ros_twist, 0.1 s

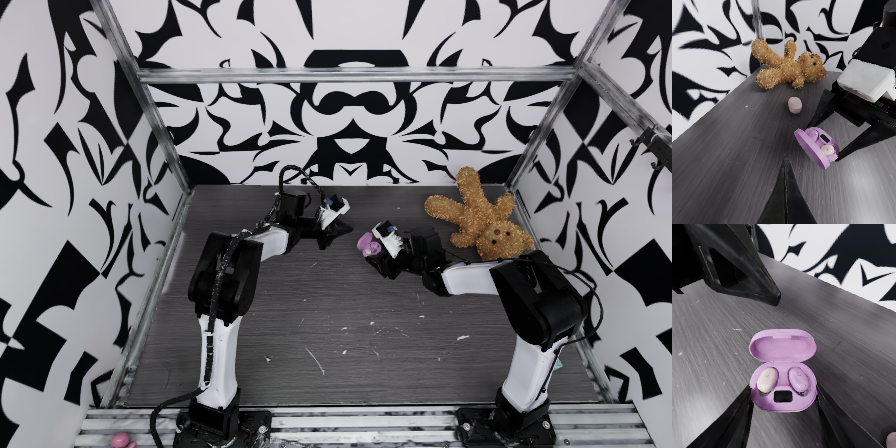R 417 -52 75, 57 65 -51, 75 -66 -1, 58. L 467 24 119, 23 -91 -35, -97 -25 2, 0. Camera -115 73 879, 62 -1 -78, -1 -100 1

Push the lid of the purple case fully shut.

right_twist: {linear: {x: 0.000, y: 0.000, z: 0.000}, angular: {x: 0.00, y: 0.00, z: 0.00}}
right_gripper: {position: 0.052}
left_twist: {linear: {x: -0.003, y: -0.002, z: 0.000}, angular: {x: 0.02, y: -0.02, z: 0.05}}
left_gripper: {position: 0.000}
